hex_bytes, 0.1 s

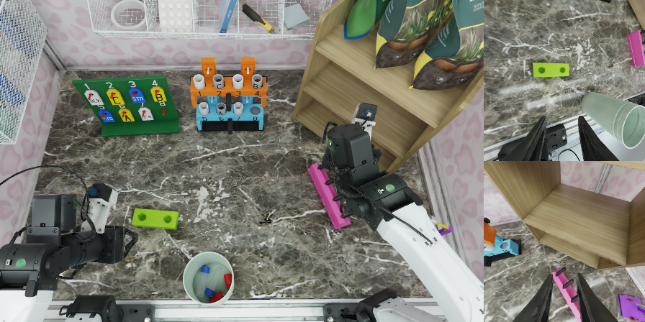R 240 663 338, 23 61 76, 96 -1 -28, 33. L -248 726 141, 34 88 32, 94 -32 -12, 42. Camera 896, 0 91 40, 100 -1 0

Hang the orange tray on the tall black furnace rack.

7B98FC7C57C17CA84FA4C8008008008008008008EF
